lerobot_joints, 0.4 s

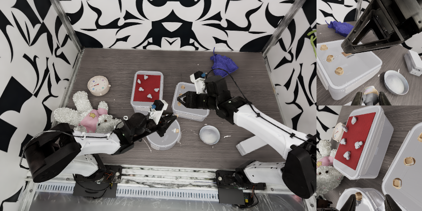R joints 31 79 51 -13 -22 31, 298 -50 168, 41 68 -61, 32 -73 -60, 33. L joints -52 79 20 48 3 -14, 223 -7 148, 54 -82 -21, -77 -58 26, 20. Camera -99 29 843, 47 3 -88, 5 -100 -1
{"right_j1.pos": 30.6, "right_j2.pos": 78.6, "right_j3.pos": 51.0, "right_j4.pos": -13.3, "right_j5.pos": -21.8, "right_j6.pos": 31.4, "right_grip.pos": 36, "left_j1.pos": -51.7, "left_j2.pos": 78.9, "left_j3.pos": 20.2, "left_j4.pos": 48.1, "left_j5.pos": 3.1, "left_j6.pos": -13.6, "left_grip.pos": 22}

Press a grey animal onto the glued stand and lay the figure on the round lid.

{"right_j1.pos": 36.3, "right_j2.pos": 101.9, "right_j3.pos": 85.2, "right_j4.pos": -59.6, "right_j5.pos": -5.2, "right_j6.pos": 28.7, "right_grip.pos": 36, "left_j1.pos": -56.6, "left_j2.pos": 84.8, "left_j3.pos": 18.5, "left_j4.pos": 53.5, "left_j5.pos": -7.1, "left_j6.pos": -1.9, "left_grip.pos": 0}
